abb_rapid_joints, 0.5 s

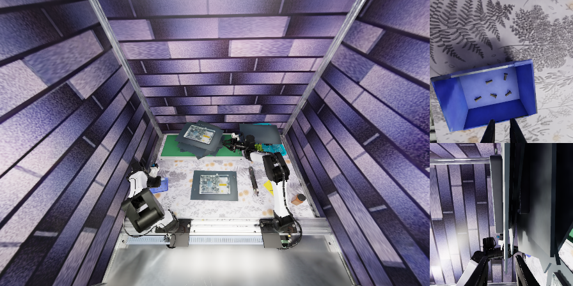R joints 17 131 82 47 -61 90, 492 -9 178, 23 97 -1, -1 -1 -100, 29. L joints 37 82 53 -54 11 35, 224 436 87, 22 -7 -97, 3 -100 8, 16. Camera -99 47 920, 63 1 -78, 0 -100 -2
T_ROB_R: MoveAbsJ [17.0,131.2,82.3,47.3,-61.0,89.5], vmax, fine, tool0;
T_ROB_R: g_MoveTo 29.5;
T_ROB_L: MoveAbsJ [37.3,82.4,53.2,-54.3,11.4,34.5], vmax, fine, tool0;
T_ROB_L: g_MoveTo 16.4;

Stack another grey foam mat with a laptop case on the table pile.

T_ROB_R: MoveAbsJ [20.0,131.3,82.6,47.5,-54.3,89.8], vmax, fine, tool0;
T_ROB_R: g_MoveTo 30.2;
T_ROB_L: MoveAbsJ [37.3,82.4,53.2,-54.3,11.3,34.5], vmax, fine, tool0;
T_ROB_L: g_MoveTo 17.2;
